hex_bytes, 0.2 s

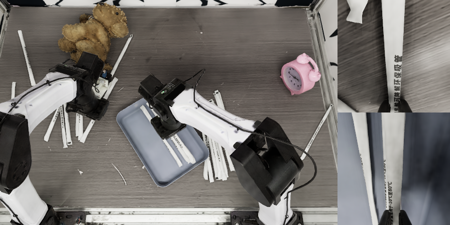R 9 799 218, 0 100 -2, 83 1 56, 7. L -234 830 275, -2 100 -4, 92 0 -40, 7. Camera 843, 0 95 32, 100 0 0

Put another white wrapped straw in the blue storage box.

7F98077E881180D819AF48008008007FA8097FEF05
